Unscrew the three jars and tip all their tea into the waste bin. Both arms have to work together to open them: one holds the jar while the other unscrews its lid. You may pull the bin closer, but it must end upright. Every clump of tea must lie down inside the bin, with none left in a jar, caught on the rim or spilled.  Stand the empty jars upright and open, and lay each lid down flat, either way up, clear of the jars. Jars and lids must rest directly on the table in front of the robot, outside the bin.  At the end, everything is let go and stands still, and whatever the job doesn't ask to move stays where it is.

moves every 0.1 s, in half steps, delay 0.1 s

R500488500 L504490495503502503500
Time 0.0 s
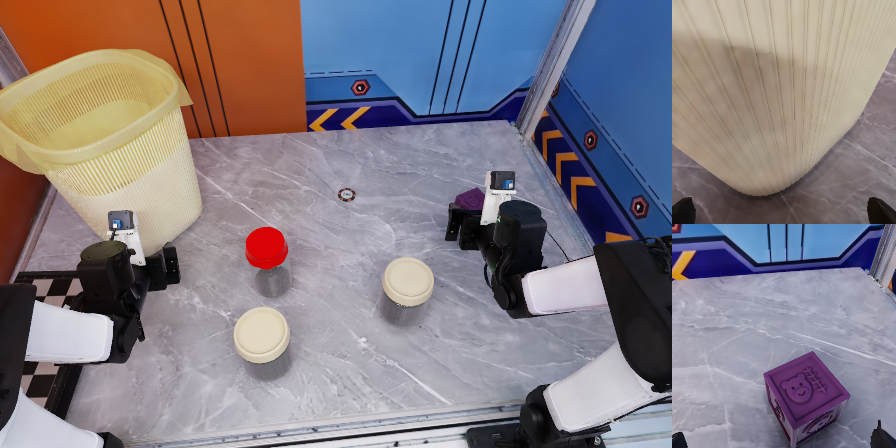C551 R572656384501533594600501498094 L413663366481539590598505519094

R500474500 L508478491506506507500
R481452503498494499500 L518452479513512514500
R464428508498490499500 L527424472521516522500
R425422512494478498500 L537394464530524530500
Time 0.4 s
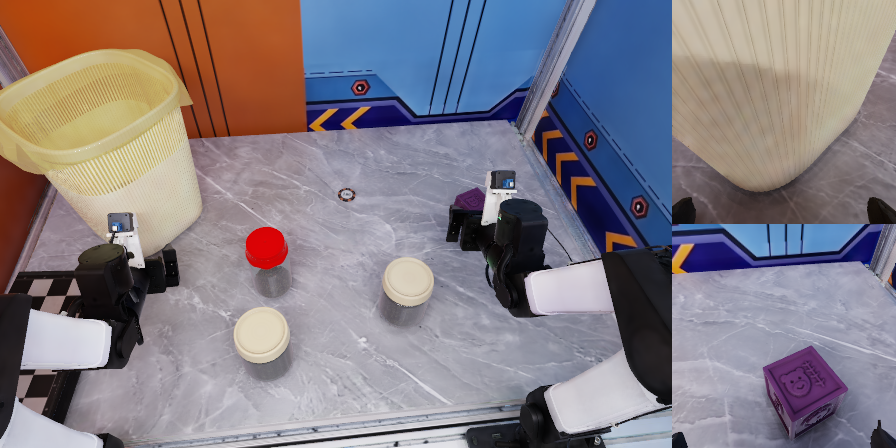C551 R573656383502536593600501498094 L414662364481537591598506518094

R395436507486470496500 L544376458536528537500
R364468492475460492500 L547372451537532542500
R347490480468454488500 L552376448533534545500
R342498463467450486500 L550402454525532543500
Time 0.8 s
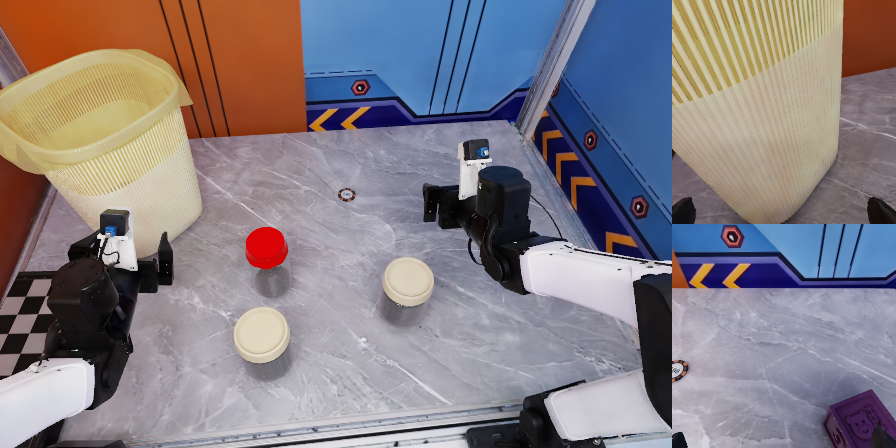C551 R554642386486538591599500515094 L420639357489511599598520508094

R342502452466448483500 L548428460518528540500
R347506435465448481500 L539466471506522533500
R353504422466448479500 L531486478500518526500
R362500406467450480500 L522500490497512516500
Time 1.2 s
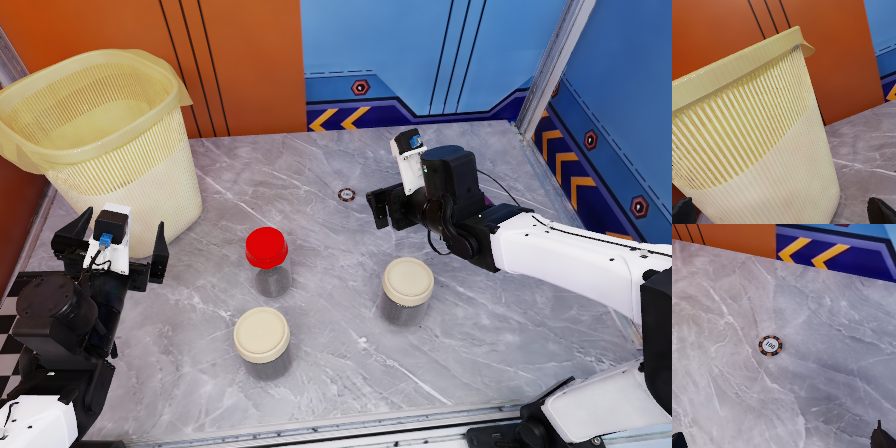C551 R531640382467550580592498539094 L425623351499495600594535502094

R370498397470450478500 L515506496495508511500
R383496382471450477500 L509506499495506507500
R393494374472450475500 L507504499496506505500
R412492375474454474500 L507502499
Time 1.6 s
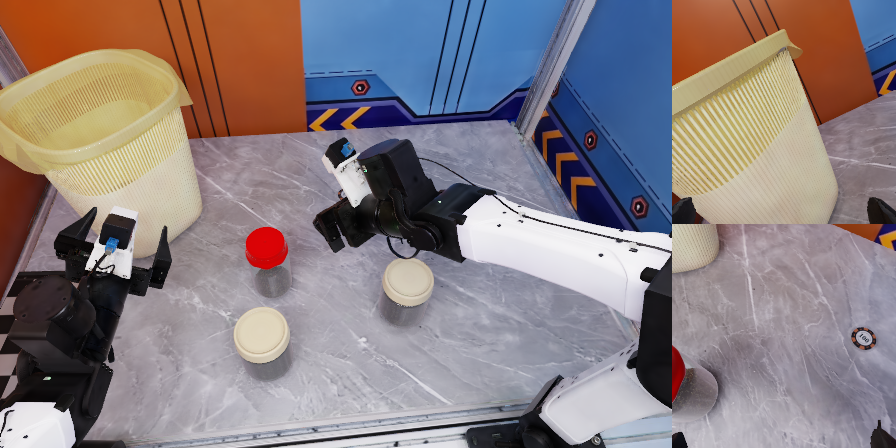C551 R504636366451564559575498566094 L427624350504497600591540498094

R428494382478458475500 L507498499
R456500409483468480500 L504494500
R475504431486478483500 L503492499
R493506460490488487500 L500492500
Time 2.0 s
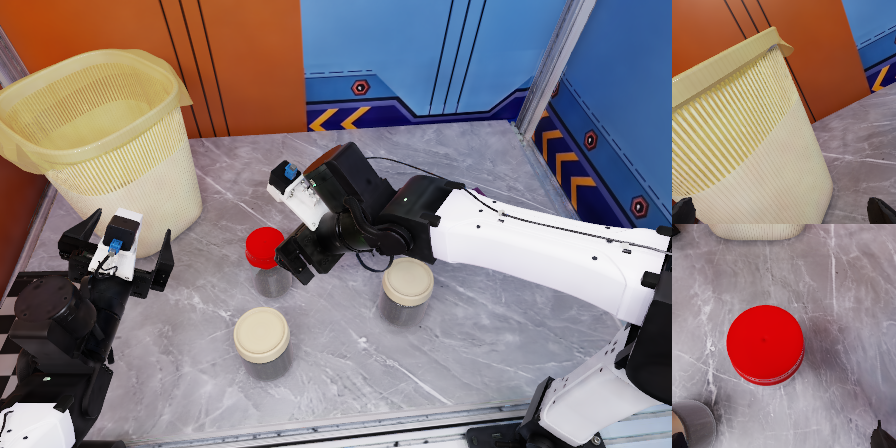C551 R490634350446573541559498581094 L428624349506498600591542495094

R499502482494494493500 L500492500
R501498494497496497500 L499492502
R497494497 L499492502
R495492496 L499494502
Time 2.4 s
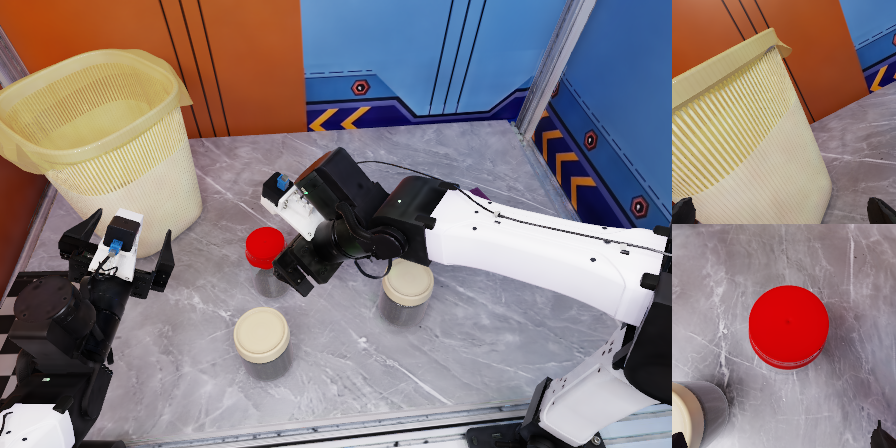C551 R490635346448577537556498583094 L429624349506498600591542495094

R494492498
R494492499
R496496500
hold
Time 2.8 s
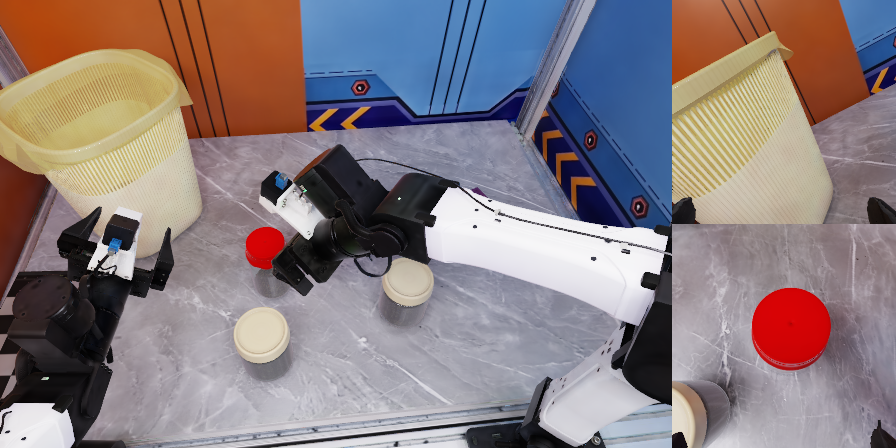C551 R489635346448577536555498583094 L429623349506497600591542495094

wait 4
R497506507
R494512515
R482528527
R470538539
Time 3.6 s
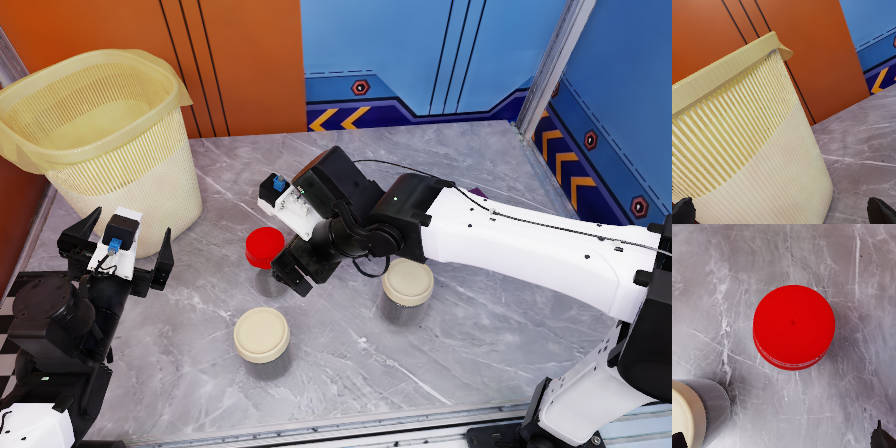C551 R489637346449578535555498584094 L429623349506497600591542495094

R454542552
R443542556504502506500
R440528555505502509500
R441516551507502509500
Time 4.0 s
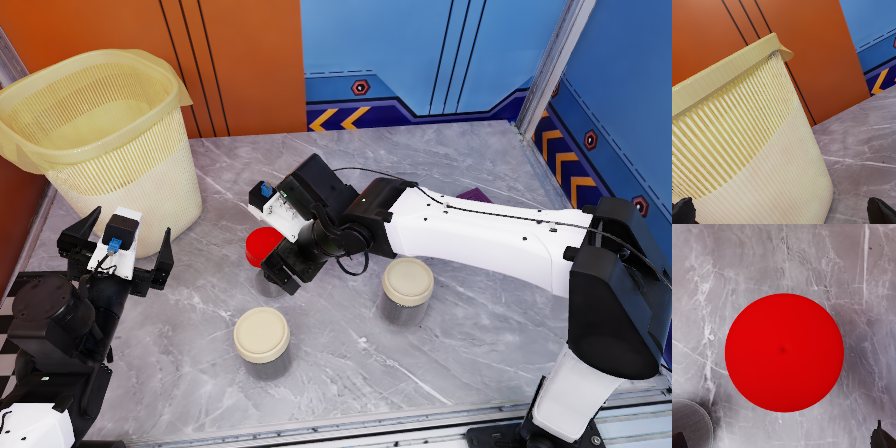C551 R483646352451580534555499584094 L429623349506497600591542495094

R450502542507502509500
R455496535507502509500
R469494526506502507500
R479494519504502506500
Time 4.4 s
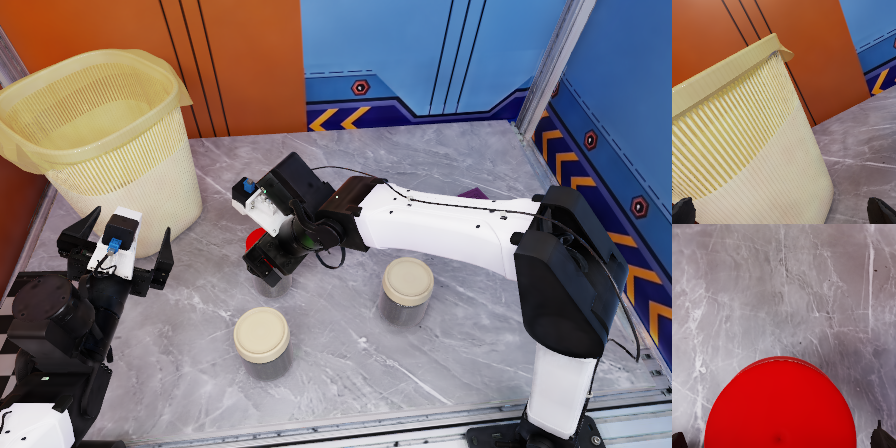C551 R476649358449579535555499583094 L429623349506497600591542495094

R488494512
R492494509
R493496510
R494496508
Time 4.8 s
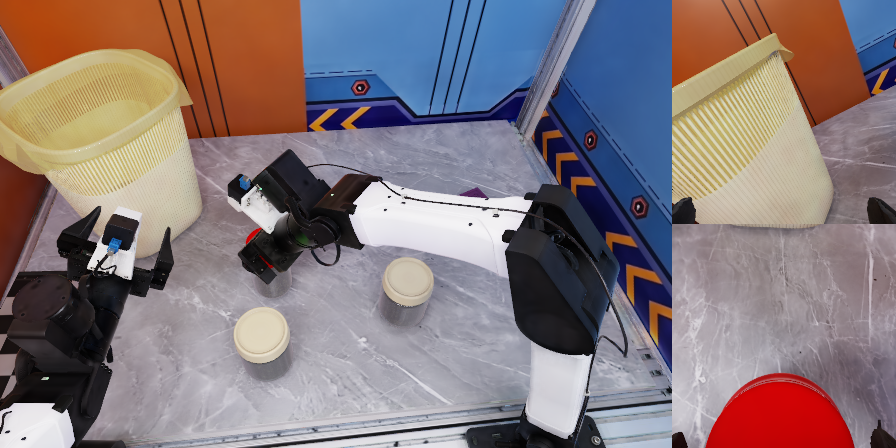C551 R474649359449578535555499583094 L429623349506497600591542495094

R494496508
R494496508
R497496507
R498498506
hold
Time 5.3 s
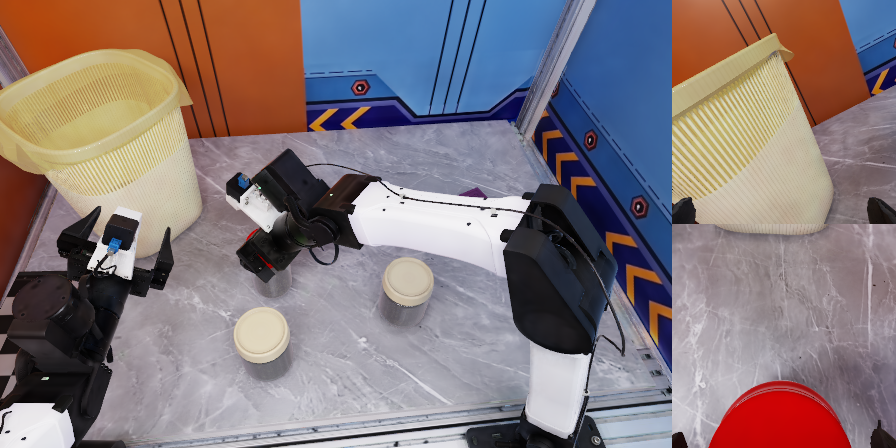C551 R474648359448577536555499583094 L429623349506497600591542495094

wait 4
R503504499
R503506499
R503510499
R502512496
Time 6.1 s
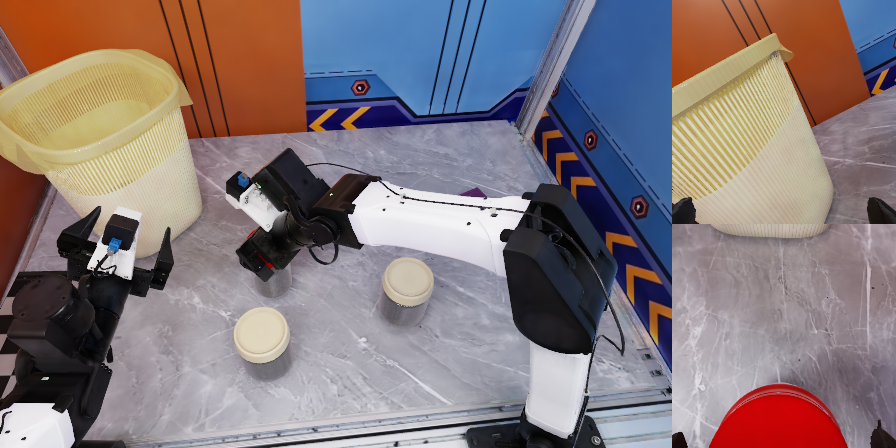C551 R473648360447577536555499583094 L429623349506497600591542496094

R503512497
R504514495
R504516495497500497460
R507516494497500497460
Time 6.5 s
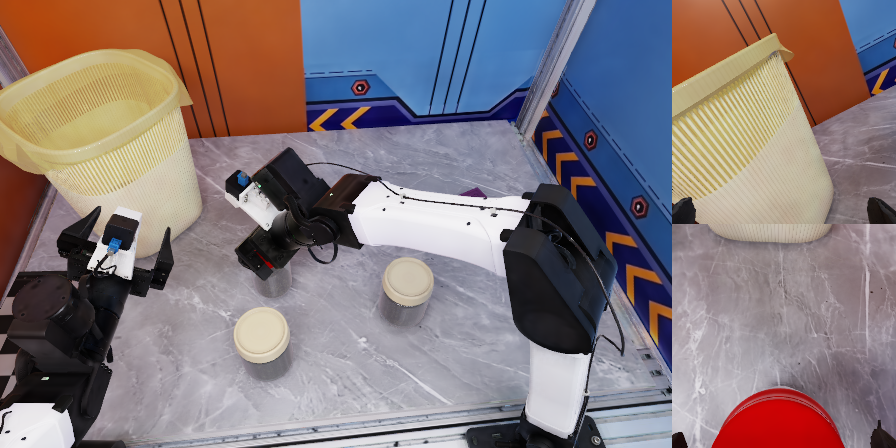C551 R473648360447576537555499583085 L429623349506497600591542496094

R507514494497500497460
R507514494497500497460
R507514494497500497460
R507514494497500497460
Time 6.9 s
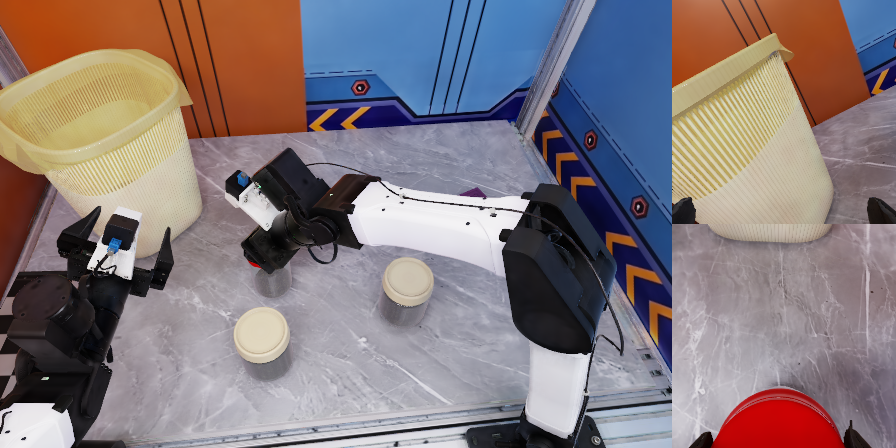C551 R473648360447576537555499583067 L429623349506497600591542496094

R507504494 L516500498500504500500
R507494494 L529500497500510500500
R513468490501494498490 L565502491500522500500
R519440486504488502490 L589504486500532500500
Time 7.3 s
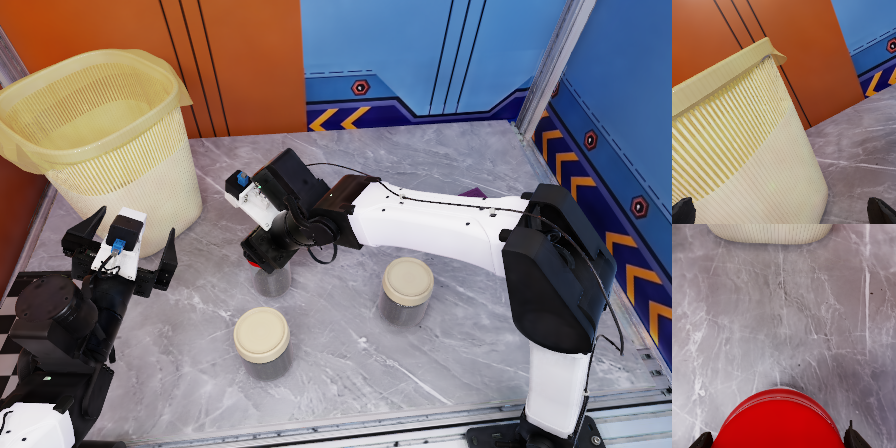C551 R473648360446576537555499583067 L432623349510497599590542492094

R534400476515474506490 L622504474500544500500
R545362465524460515490 L638506463498550499500
R556328450541444526490 L644506448498554499500
R560312441553432534490 L640508442497554501500
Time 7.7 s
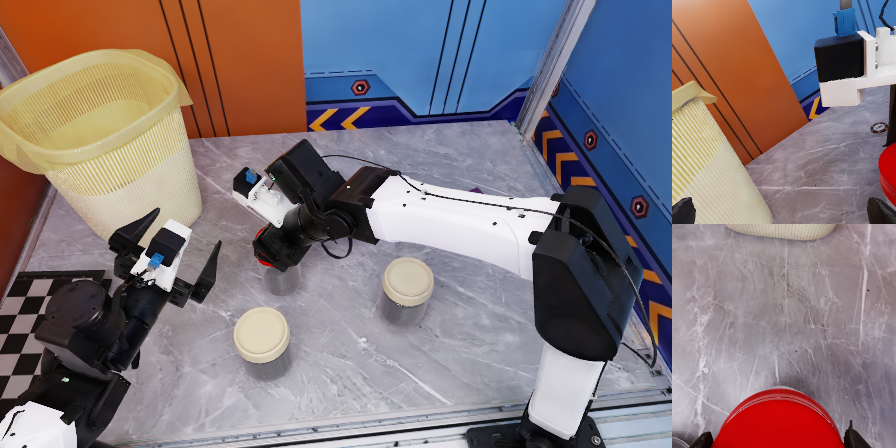C551 R478641358443575534548496588067 L453623345536496593585542469094

R554330436558432533490 L621508452497544501500
R542350437559434534490 L608508466497538501500
R525384447551446528490 L579502493500524500500
R514408456543456523490 L560492513503514499500
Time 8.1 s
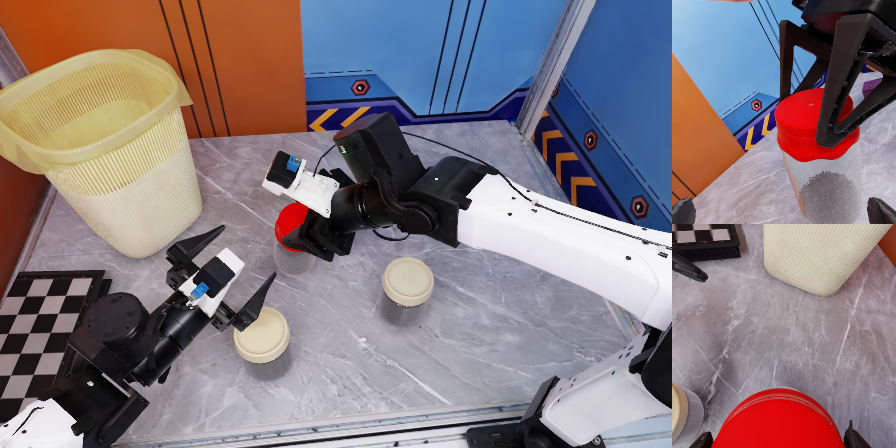C551 R488622351428561532527483595067 L472624337559497581574542448094

R501428472531468520490 L537476520507506494500
R497440481523478517490 L524470519509502493500
R495446487518486514490 L513466510509500493500
R496446490516490513490 L507474505507500494500
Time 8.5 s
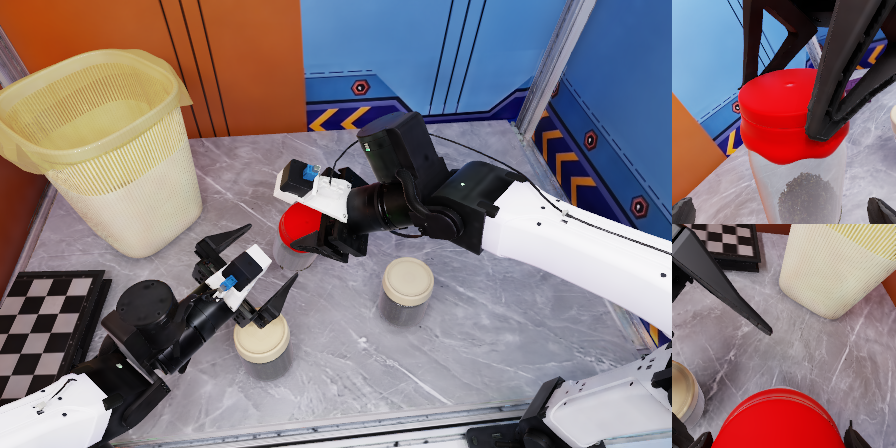C551 R490617347421555526513473595067 L480626339564501577570542442094

R496446490515492515490 L503480503506500496500
R496444490513492514490 L501486503
R497450492512492514490 L501488503
R496464494509494508490 L501490503
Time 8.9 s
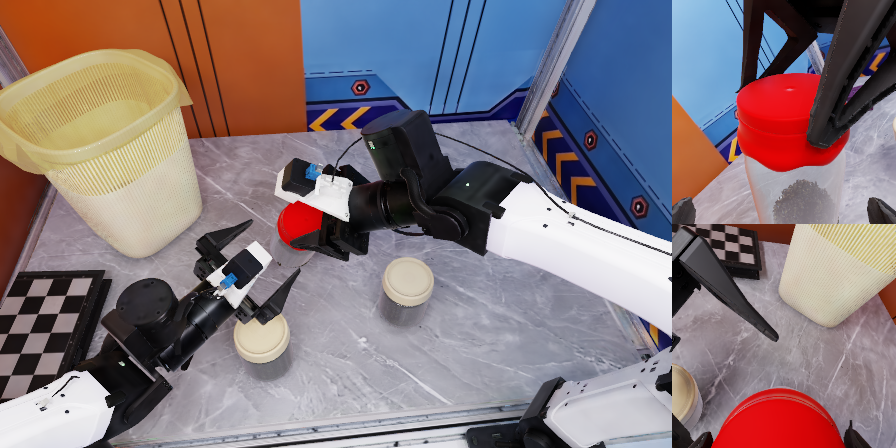C551 R490615346419552526512470595067 L481625339564498577570542443094

R496480498505498504490 L501492503
R497488503 L501494503
R498490504
R498492504
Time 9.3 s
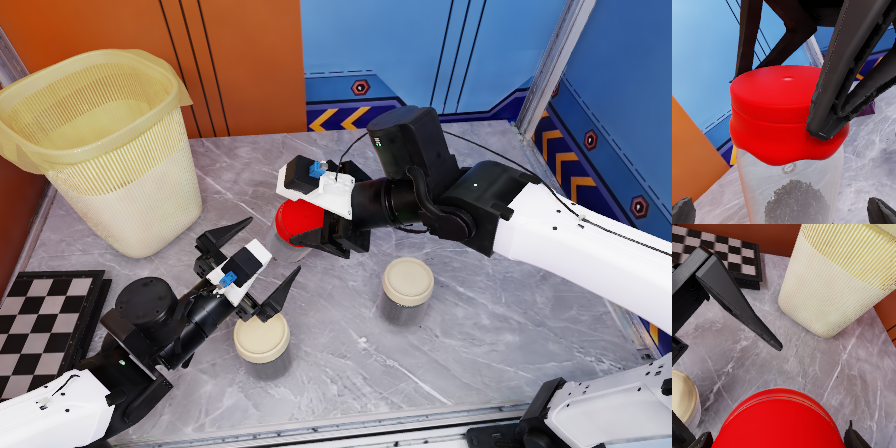C551 R490611345416548526510468594067 L481623340564497577571542443094

R499496502
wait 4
R502504501
R502504501
R502504501
R502504501
R502504501
R502504501 L499502506
R500504500 L500502511500498500500
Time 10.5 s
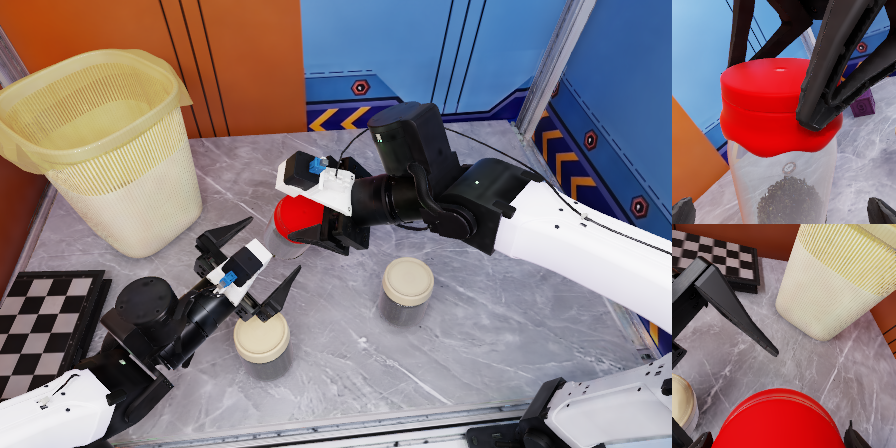C551 R489610346416547526511467594067 L481623340564497577571542443094

L505504519
L511502524
L518498534
L522494540
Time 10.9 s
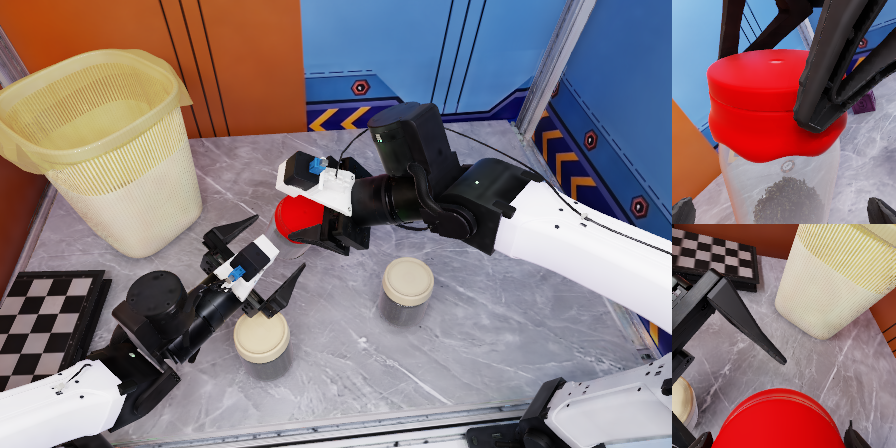C551 R490610346416548527511467594067 L483625343564499577570542443094

L523490538505500498500
L523488532506500496500
L517488520505500498500
L513490514
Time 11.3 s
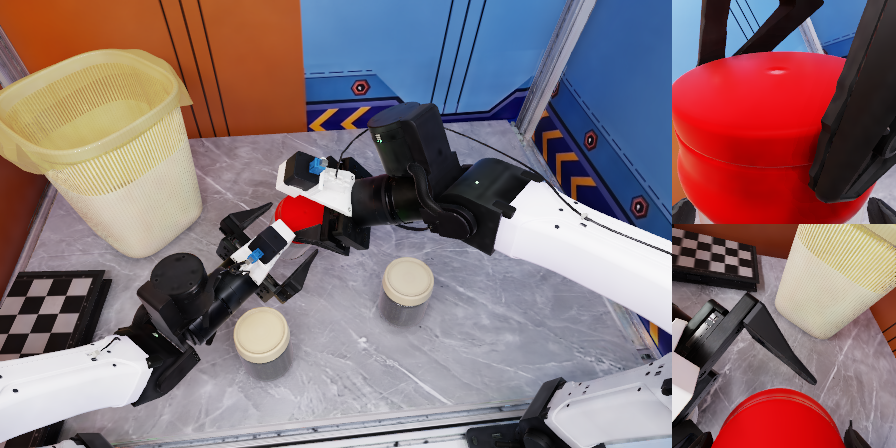C551 R490610346416548527511467594067 L487625349563499577571542443094

L506492507
L503498503
L500502500500500500460
L500502500500500500460
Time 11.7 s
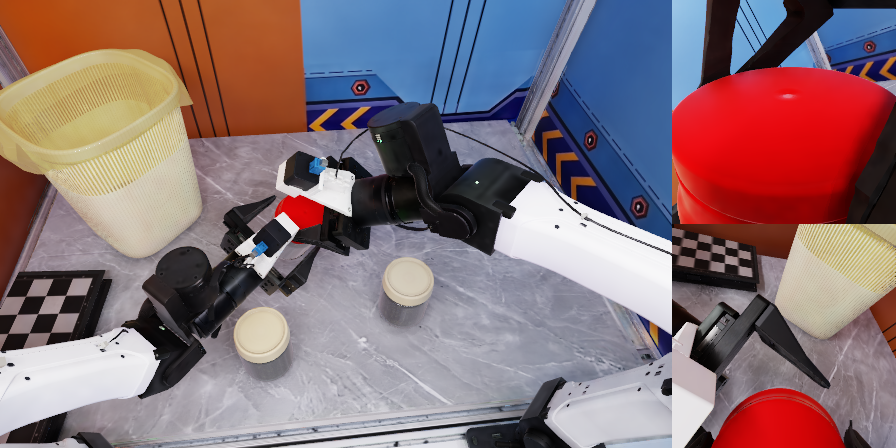C551 R490610346416548527511467594066 L488624350563497577571542444085

L497502501500500500460
R502506501 L497502501500500500460
R502506501 L499502502500500500460
R501506498 L500502500500500500460
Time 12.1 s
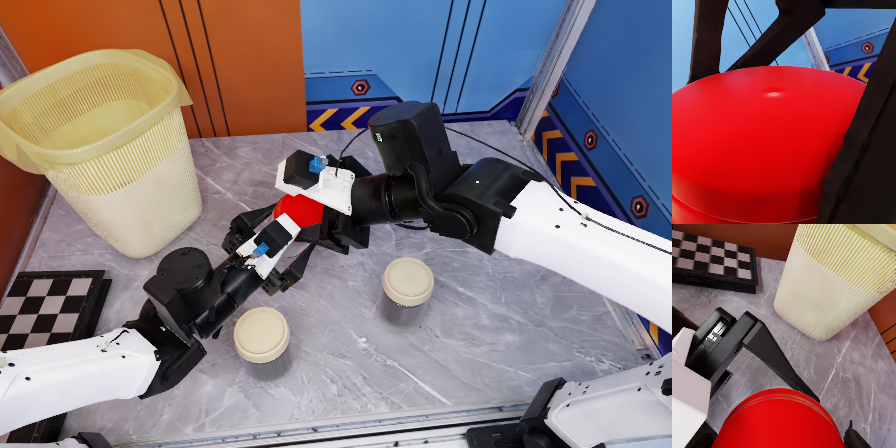C551 R489610346416547527511466593066 L488624350564497577571542443073

R501506498499494497490 L500502500499504502490
R501506498502492496490 L498502499498506504490
R500506496505480493490 L500504500495514507490
R501506492509472489490 L501504498492522509490
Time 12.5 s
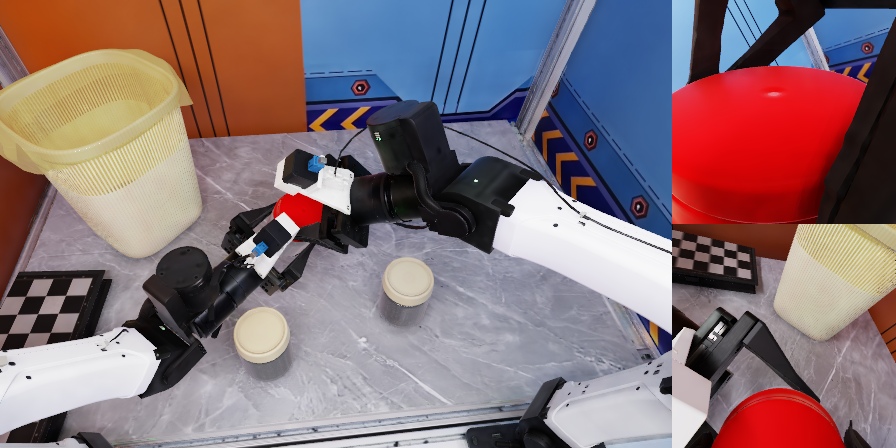C551 R489610346416547527511466594066 L488624351564497577570542443073

R503506488512458483490 L504504495490532513490
R505510483515450480490 L507508488487538516490
R508514477516444478490 L512512483483544519490
R512520472515440476490 L514518478480548522490
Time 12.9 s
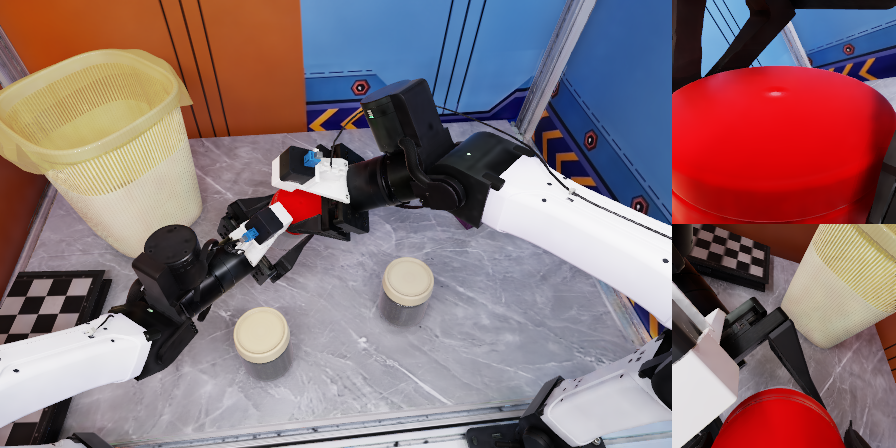C551 R488608348416551518495460591066 L488622353573501569562543434073

R511520470515438476490 L513522475480550522490
R512524468515438476490 L514524471480550522490
R515528465514438473490 L516528468477552523490
R517530466512438472490 L519532467475552522490
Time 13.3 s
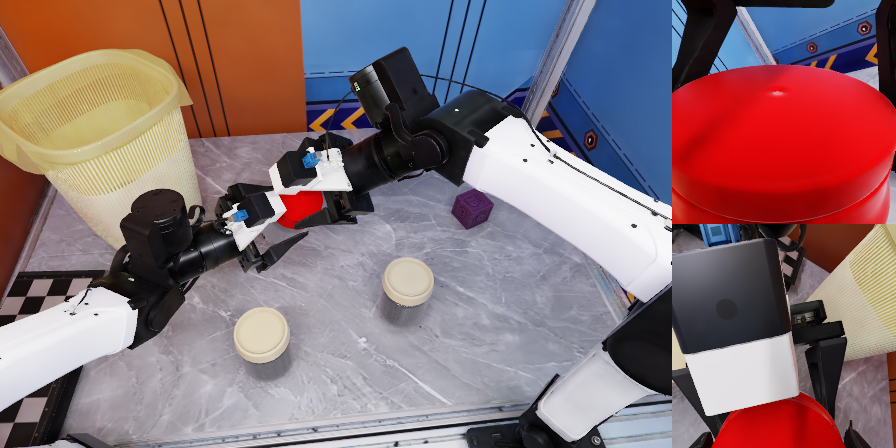C551 R487607348418557505472453584066 L487621353582510556547543423073

R518528464508444475490 L517532466476550520490
R519528465505450478490 L516534463477544518490
R523520462502462481490 L513536464480536516490
R522508464497470486490 L512530468485528511490
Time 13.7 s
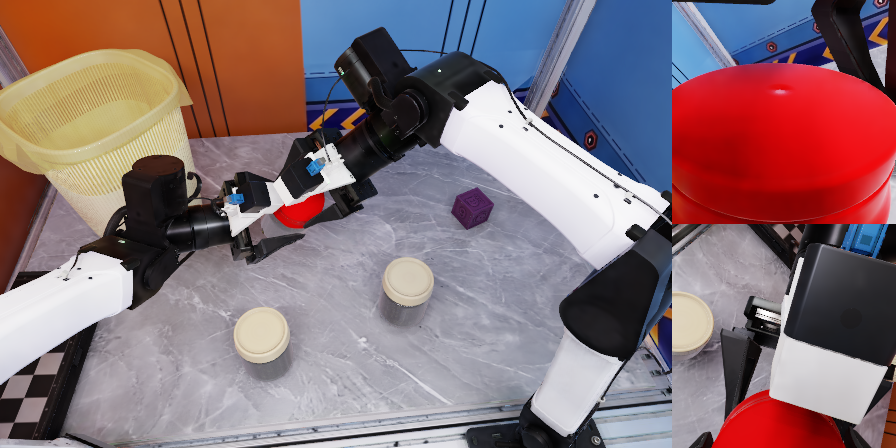C551 R487607347426566491446450568066 L488622353591521536526540412073

R523498466496480490490 L508526471488518508490
R520492469494486493490 L507518475490514504490
R516492472493490495490 L508512475490512502490
R514494478493492497490 L509506478491512501490
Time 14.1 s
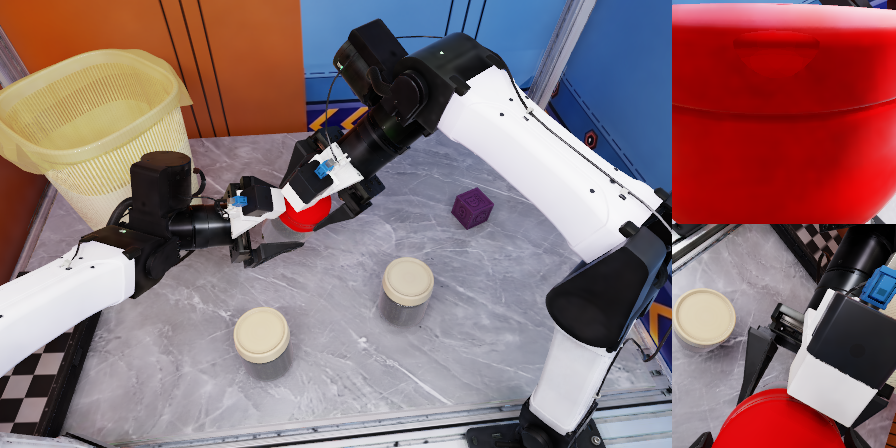C551 R489605344430570486439451563066 L489625351592526530519538410073

R510502481493492497490 L507502483494508499490
R507508483493494497490 L504500491
R504512485493494497490 L502498494
R504510486493494497490
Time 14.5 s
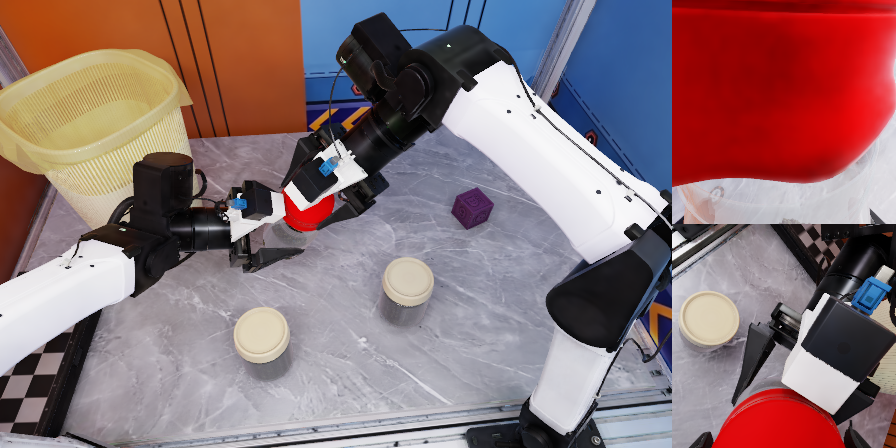C551 R490603343430570486439451562066 L489626349593527526515535408073

R504510486493494497490
R504510486493494497490
R502510490494494499490
R501508492496496500490 L501496503
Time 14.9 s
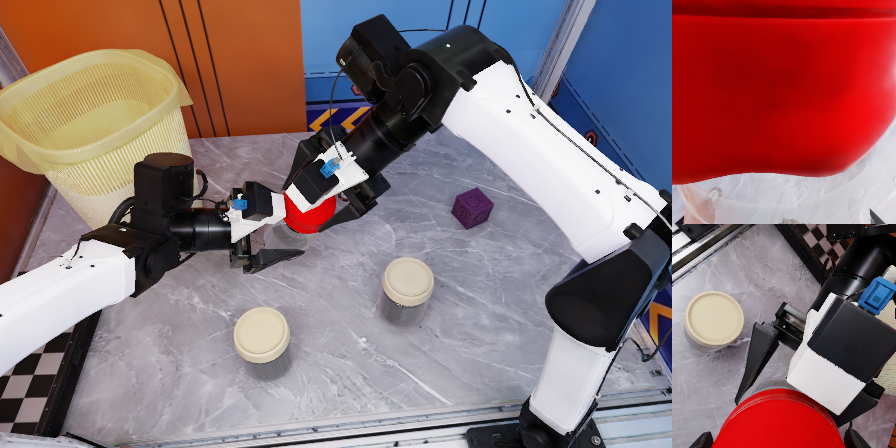C551 R490604342431571484437453562066 L489626349593528525515535407073

R501504494
R500504496
R502506496
R501506498
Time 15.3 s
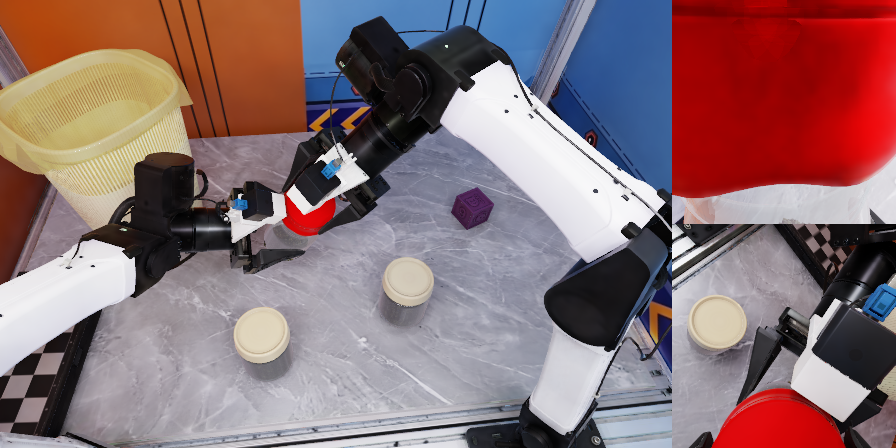C551 R490604341431570482437453562066 L490626349593527525514535407073

R501504498
hold
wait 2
R508498501
R515496504
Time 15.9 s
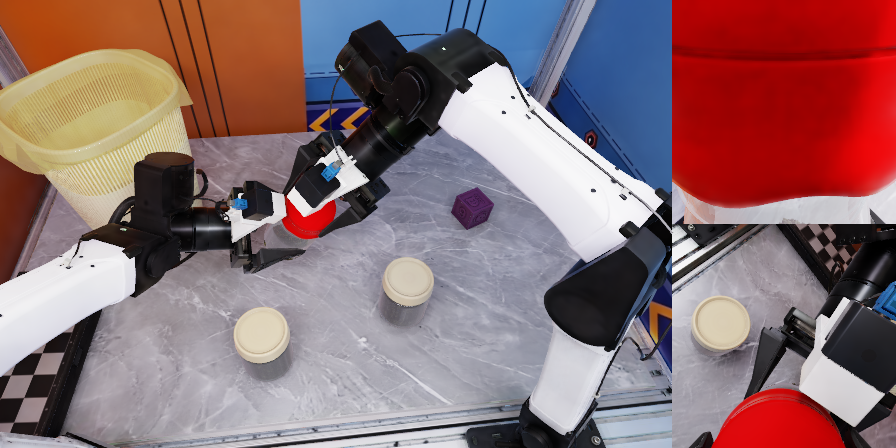C551 R490605341431570481436454562066 L490625349593527525514535408073

R539500510498510499490 L493490512505496498490
R561504520496520494490 L487480520508494497490
R591518530490546487490 L473454543518488494490
R607528544488566482490 L463428562529484493490
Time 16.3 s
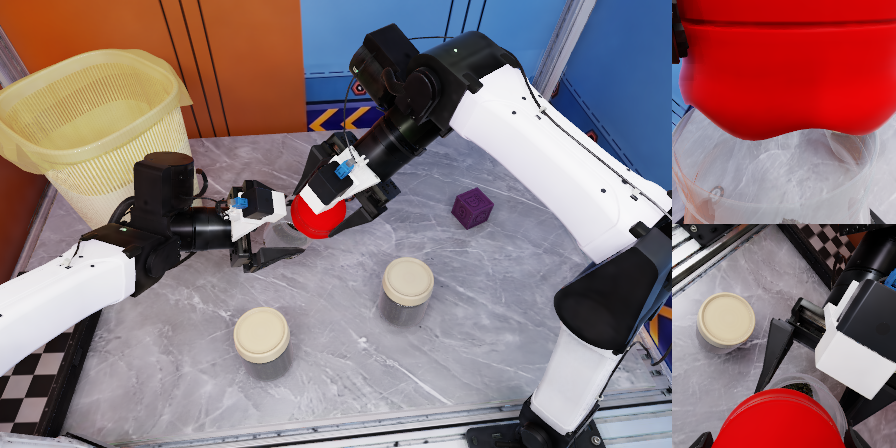C551 R495606342430569482439456566066 L489625350592527527516535408073

R620546551482592477490 L442396584541476489490
R622552565481610474490 L434376594549474488490
R624556566480624481490 L419378592548470490490
R627552565485630485490 L410384588545468491490
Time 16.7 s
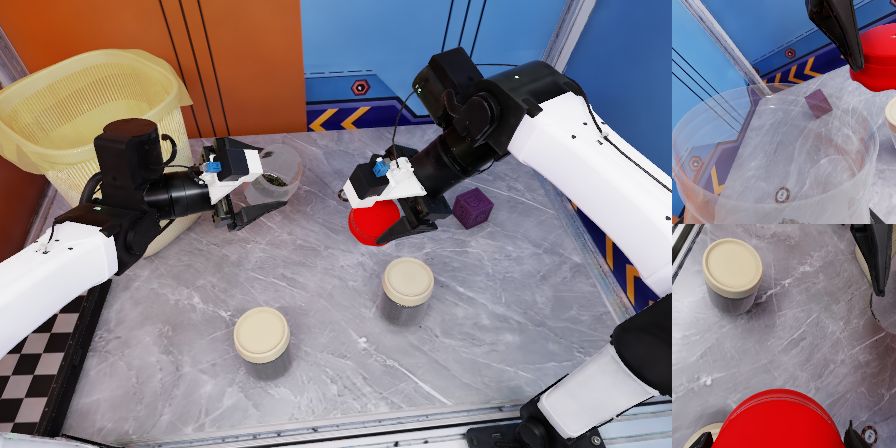C551 R515616347435576500468473591066 L480609362589515542529552420073

R629552559488636493490 L406388577544466493490
R630550558492638499490 L400386570546466494490
R632554552496640505490 L395384562546464494490
R634554548498642510490 L391380558547464496490
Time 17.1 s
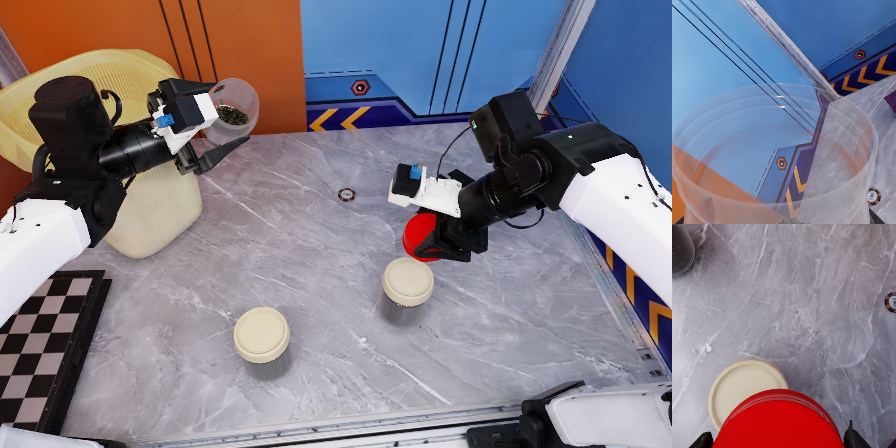C551 R537628350450582526527486595066 L466589374582499558543568441073

R634556542504642515490 L383392559544464499490
R634554538509640519490 L379404564543464501490
R621560532514628519490 L369434577537464505490
R610562532518616519490 L363456587533464510490
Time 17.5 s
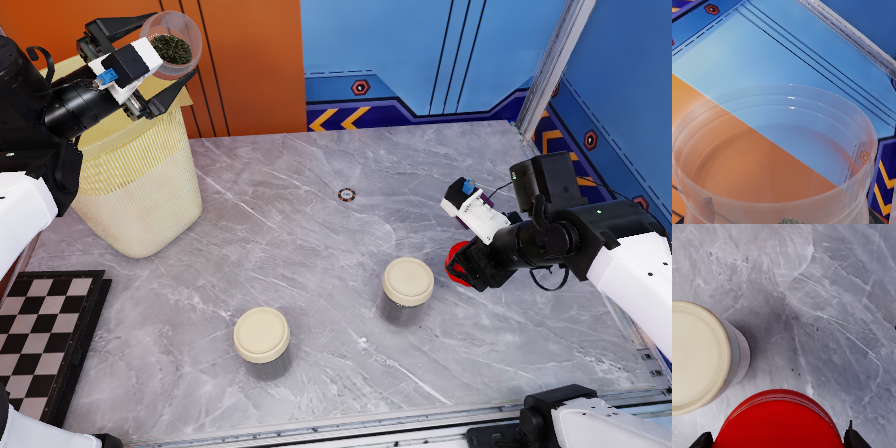C551 R558643348472584547580494560066 L448571382571483568550580468073

R584566534522590516490 L353478594529464513490
R566570535523570512490 L348488592528462516490
R542562540524546506490 L344498581527464518490
R527554544525530502490 L341502571526464520490
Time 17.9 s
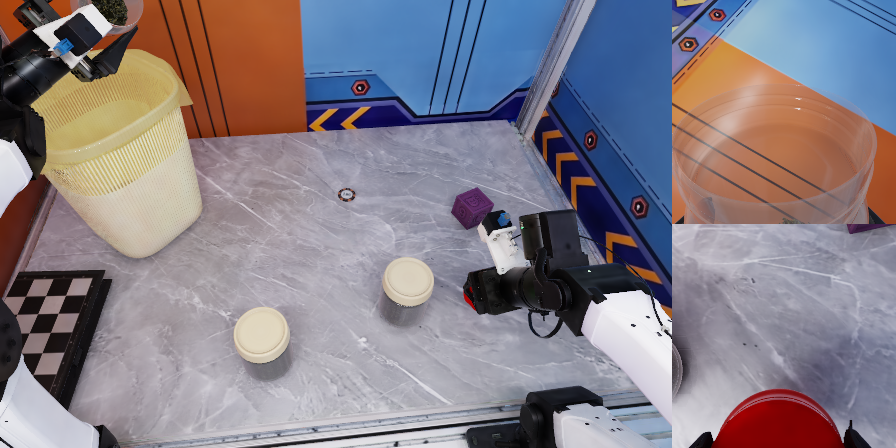C551 R569661345487584553597500524066 L426565396560475576549587490073

R518536549526520500490 L342508559527464524490
R514526549527516498490 L347514548527464529490
R514508549527514498490 L371516532532462542490
R513496547525512498490 L393516522538462553490
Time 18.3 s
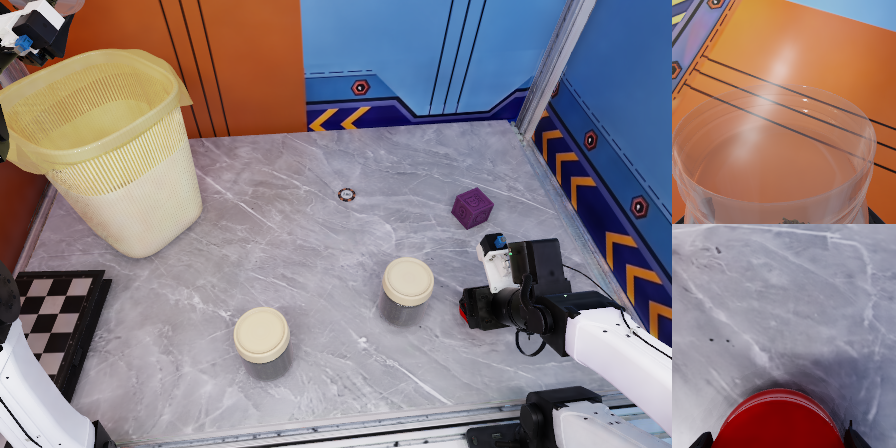C551 R571674345489583554598502517067 L401565405549470582538592511073

R514490543523510497490 L430510507546458572490
R514492534519510497490 L455504498552456587490
R514492528515510496490 L473502491558452599490
R514490523513510495490 L479502489562448605490
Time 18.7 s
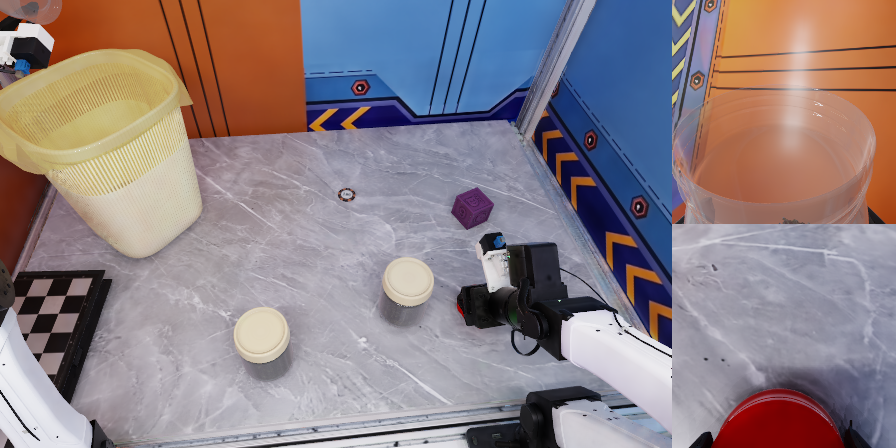C551 R570674347489580559599502517067 L392565406545466583502593537073

R515490522513510495528 L479506489556450598490
R515490522513510495528 L477514492551452589490
R517492520510510496524 L476520496536460568490
R517486522510510496500 L476524501526466550490
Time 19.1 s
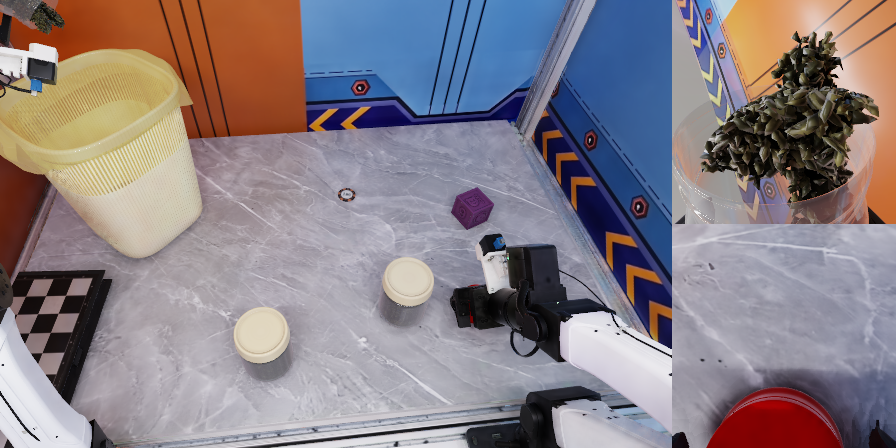C551 R571675347489580559599501516093 L392561402545462581453566558073

R513476521510508496500 L476530505512476529490
R510472513508506497500 L477530508503484514490
R506450501505504498500 L476528509498488504490
R505430493 L477526508496492500490
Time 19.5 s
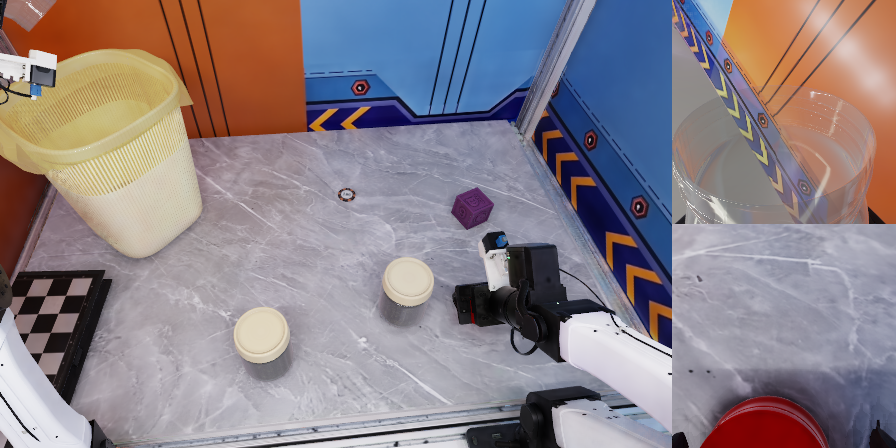C551 R572674349492578562599499513093 L392562402545461580437550559073

R504412485 L476526509494492498490
R505412474 L476528509493492495490
R507438464492500499500 L479524508493494495490
R506460461487500499500 L483516508493496495490
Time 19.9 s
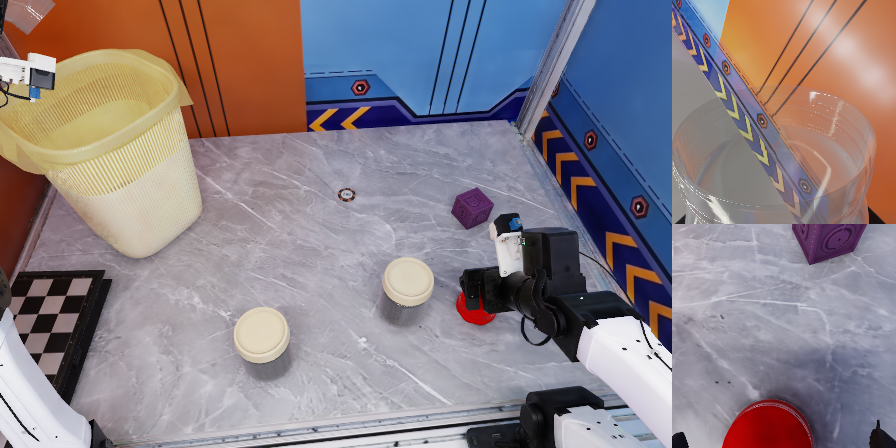C551 R572660349492573568599499513093 L391563402544462581435549558073

R505484467486500498500 L491506507497496497490
R504494476487500499500 L494502504
R502494486492500499500 L497500503
R501492492
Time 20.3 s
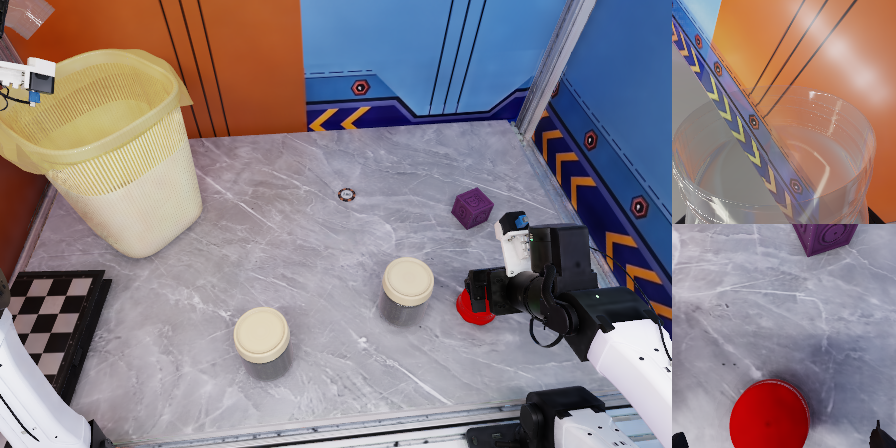C551 R573657345493576564599498513093 L390565403543463583435551556073

R502488496
R501486498
R500488500
R500492500
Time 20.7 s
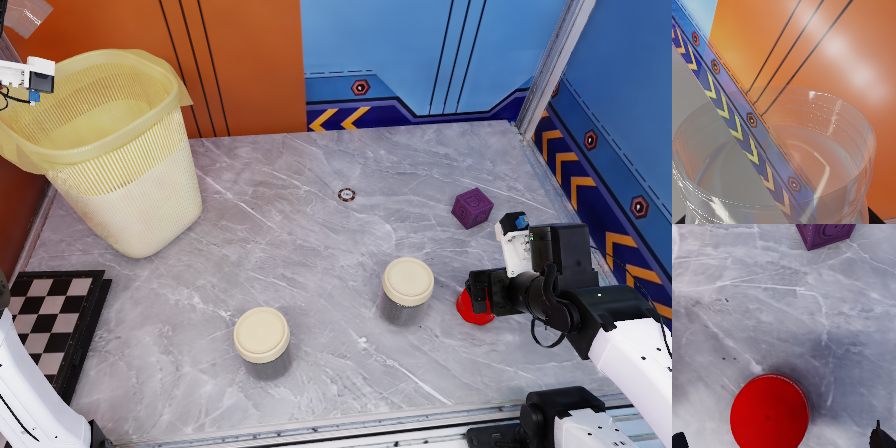C551 R573657345493577563599498513093 L389565403542463583435551556073

hold
hold
hold
hold
